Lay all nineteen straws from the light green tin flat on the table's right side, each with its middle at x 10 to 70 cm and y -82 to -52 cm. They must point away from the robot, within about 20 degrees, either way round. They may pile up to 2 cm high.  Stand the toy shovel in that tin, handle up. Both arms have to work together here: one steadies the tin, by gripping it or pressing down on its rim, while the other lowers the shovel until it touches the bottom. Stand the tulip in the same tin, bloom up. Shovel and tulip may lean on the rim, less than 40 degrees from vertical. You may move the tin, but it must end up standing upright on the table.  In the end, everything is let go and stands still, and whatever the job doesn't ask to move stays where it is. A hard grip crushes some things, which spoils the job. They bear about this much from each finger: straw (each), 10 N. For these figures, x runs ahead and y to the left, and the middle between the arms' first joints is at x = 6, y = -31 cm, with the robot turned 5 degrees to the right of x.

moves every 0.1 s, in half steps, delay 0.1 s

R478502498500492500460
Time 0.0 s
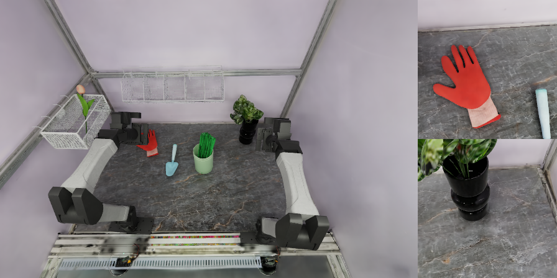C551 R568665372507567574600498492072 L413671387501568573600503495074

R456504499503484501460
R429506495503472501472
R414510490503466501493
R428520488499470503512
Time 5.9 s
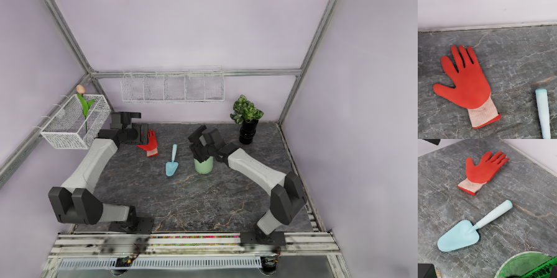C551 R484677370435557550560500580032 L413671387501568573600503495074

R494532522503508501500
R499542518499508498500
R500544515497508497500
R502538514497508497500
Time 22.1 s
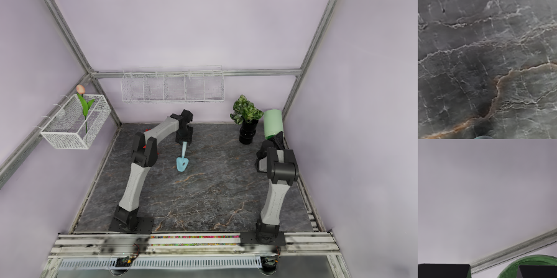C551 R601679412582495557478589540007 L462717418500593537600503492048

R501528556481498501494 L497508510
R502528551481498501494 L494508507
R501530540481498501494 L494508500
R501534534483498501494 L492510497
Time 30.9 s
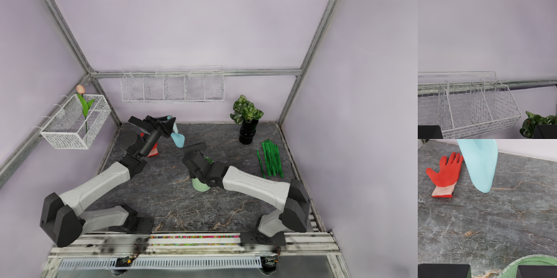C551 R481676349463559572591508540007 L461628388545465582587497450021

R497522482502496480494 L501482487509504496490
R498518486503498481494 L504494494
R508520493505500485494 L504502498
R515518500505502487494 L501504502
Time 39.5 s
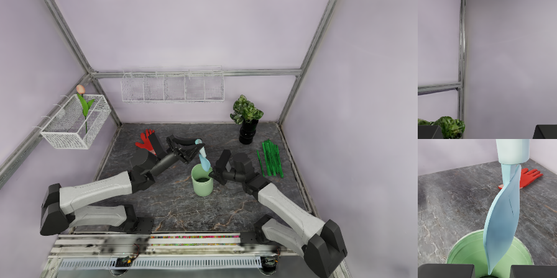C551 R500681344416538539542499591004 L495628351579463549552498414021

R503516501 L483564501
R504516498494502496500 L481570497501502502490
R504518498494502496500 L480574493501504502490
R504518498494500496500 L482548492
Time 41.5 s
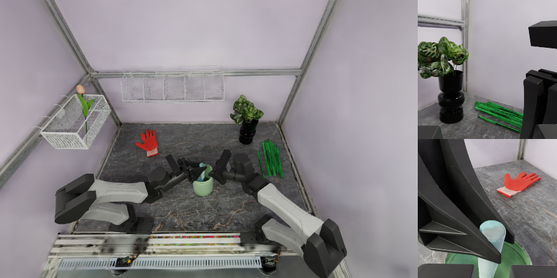C551 R500681345416537540542498591004 L496670352582485554555496416021

R504510494 L494526496
R504510494 L494526496
R504510494 L492528497
R504510494 L491528495
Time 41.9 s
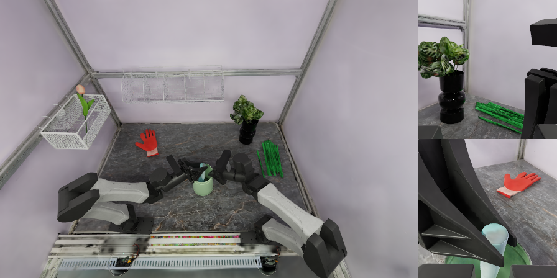C551 R500681345416537540542498591004 L497670352582484555555496417021

R504508494 L489528494
R504508494 L489528494
R504508494 L491528493
R504510494 L491530493
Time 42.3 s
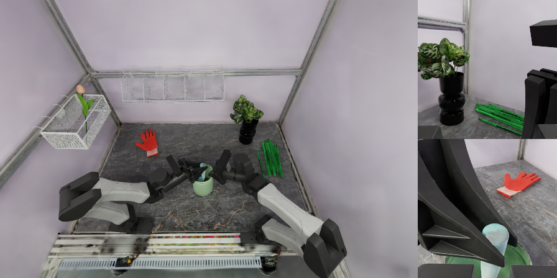C551 R500681345416537540542498591004 L497670352582483555555496417021

R504510494 L491530493
R504510494 L491528495498498505490
R504508494 L497530497497498508490
R504508494 L498530496496500510490
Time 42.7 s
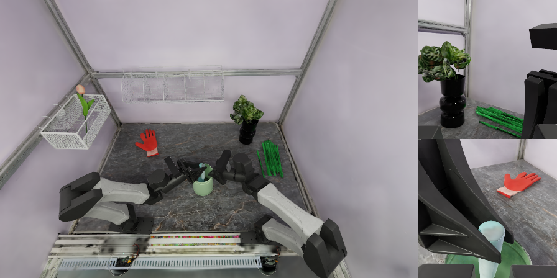C551 R500681345416537540542498591004 L496670352581480555556495417021

R504508494 L499530498496500510490
R504510494 L499528498496502510490
R504510494 L499528498496502510490
R504508494 L499528498496502510490
R504508494 L499528498495500509490
R504508494 L500518500496500506516
R504510494 L500506500499500503516
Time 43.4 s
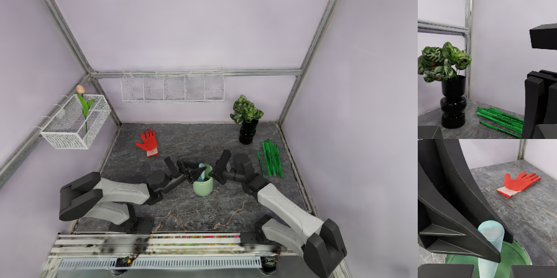C551 R500681345416537540542498591004 L496670351580480556556495417021

R504510494 L494500496499500503515
R504510494 L491472493
R504510494 L481422486507500486500
R504508494 L469404478508500484500
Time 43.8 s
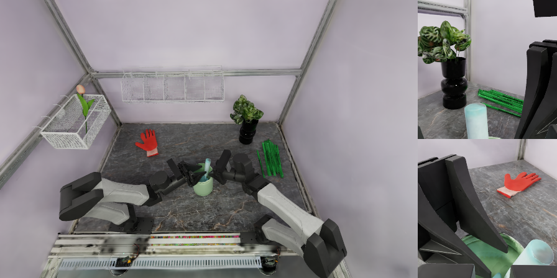C551 R500681345416537539542498591004 L494678350582490556556497417035

R504510494 L455388484508496482500
R504510494 L446390496507494484500
R504508494 L444400521503486490500
R504508494 L443402541500482494500
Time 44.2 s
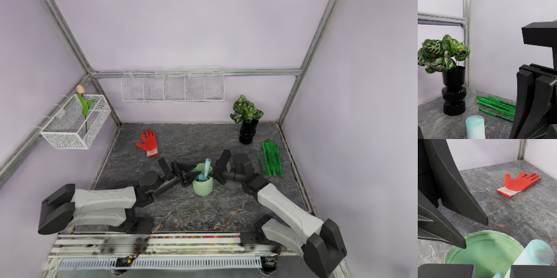C551 R500681345416537539542498591004 L486668347582489557557497418035

R502508495 L455402544501482491500
R500502496 L455392549499482487500
R499496498 L453388549499482487500
R497490499 L446380557501480487500
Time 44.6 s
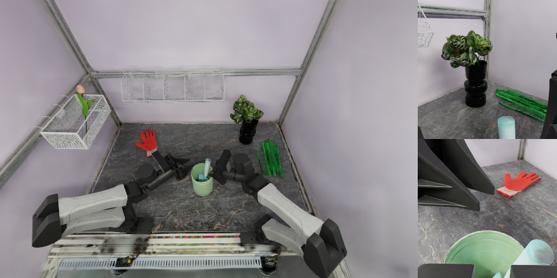C551 R500681345416537539542498591004 L480666354575496565565497424035

R497490499 L461384536506490482500
R494478500 L458386528506490482500
R488470503 L453386528505490485500
R484458504 L440374538505484485500
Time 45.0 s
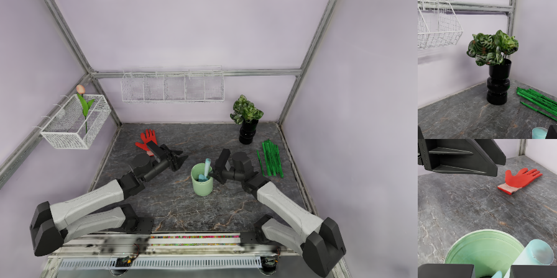C551 R500681345417540538542500591004 L472661362568503573573495432035

R488462507 L454374525509490481500
R484448509506502504500 L452378520508490484500
R479434511509502507500 L447384518507490486500
R471420514512502508500 L431376526505484487500
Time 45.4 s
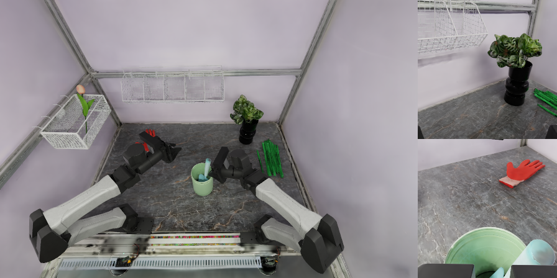C551 R500681345418545536542503591004 L464655369560508579580493440035

R472418516515502511500 L450382516511488485500
R476408514518504512500 L451388512510490487500
R481404512519506514500 L444398512507488491500
R482398509519506514500 L428390521505482491500
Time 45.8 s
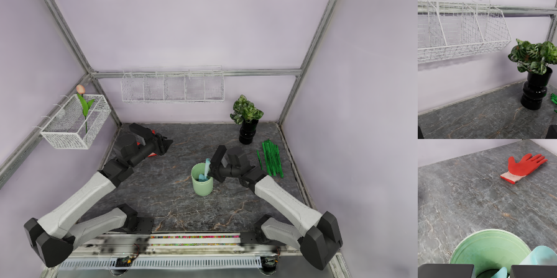C551 R499679344420549535542504591004 L455649373552512584585491448035

R483404511519506516500 L449392512511488489500
R494404500519508516500 L451396507509490490500
R504404488519512516500 L444400506508488493500
R512398478519514516500 L425392513506482493500
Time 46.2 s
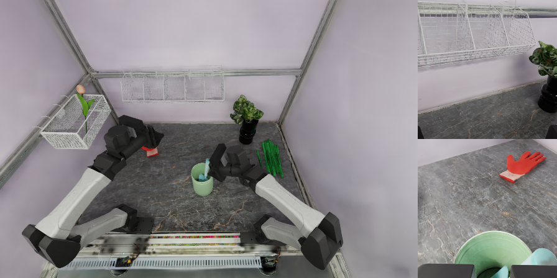C551 R500677343422551536544505590004 L445643377543517589590490458035

R505396487522512517500 L447396507512488493500
R515402483522514517500 L449398502512488493500
R522412476519516514500 L444404501509488496500
R534414462519518514500 L427396506507482497500
